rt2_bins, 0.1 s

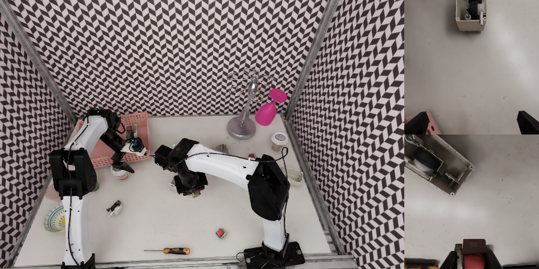R 225 -60 128, 5 -14 -99, 15 -98 14, 28. L 397 155 101, -28 -54 -80, -88 48 -1, 87. Camera -147 -36 874, 64 -9 -76, -14 -99 0

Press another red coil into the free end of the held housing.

0 140 130 122 129 136 160 255 128 128 128 128 128 128 16
